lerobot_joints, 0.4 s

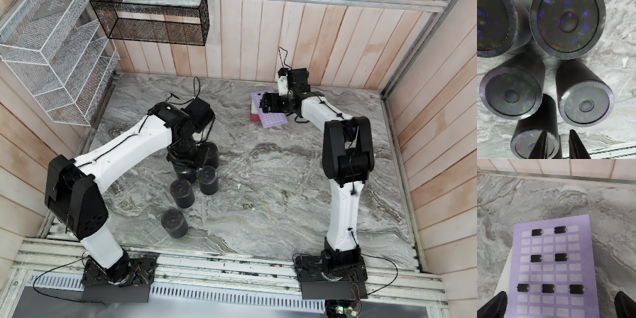R joints 10 126 95 -17 -13 6, 562 -173 77, 60 33 -73, 22 -95 -25, 93. L joints -37 101 88 -72 1 -23, 271 93 139, 6 -6 -100, -25 -97 5, 19. Camera -120 -24 871, 49 -2 -87, -2 -100 1
{"right_j1.pos": 9.9, "right_j2.pos": 126.5, "right_j3.pos": 95.3, "right_j4.pos": -16.9, "right_j5.pos": -12.7, "right_j6.pos": 6.4, "right_grip.pos": 100, "left_j1.pos": -37.3, "left_j2.pos": 101.1, "left_j3.pos": 87.8, "left_j4.pos": -72.1, "left_j5.pos": 0.9, "left_j6.pos": -22.9, "left_grip.pos": 20}

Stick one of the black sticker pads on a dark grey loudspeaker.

{"right_j1.pos": 10.2, "right_j2.pos": 123.7, "right_j3.pos": 95.6, "right_j4.pos": -18.9, "right_j5.pos": -11.3, "right_j6.pos": 5.0, "right_grip.pos": 100, "left_j1.pos": -37.3, "left_j2.pos": 101.1, "left_j3.pos": 87.8, "left_j4.pos": -72.1, "left_j5.pos": 0.9, "left_j6.pos": -22.9, "left_grip.pos": 20}
